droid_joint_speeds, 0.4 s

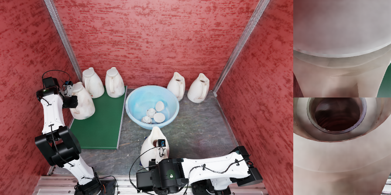R joints 95 95 90 -86 33 95, 68 -9 210, 55 4 -83, 1 -100 -4, 24. L joints 29 100 99 -60 14 23, 395 470 230, 52 2 -85, 2 -100 0, 24. Camera -125 66 867, 67 -3 -74, -2 -100 3

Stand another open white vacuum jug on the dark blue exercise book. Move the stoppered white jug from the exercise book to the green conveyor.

[0.05, 0.22, 0.19, 0.02, -0.02, 0.00, 1.00, 0.00, -0.01, -0.01, 0.00, -0.01, -0.01, 1.00]
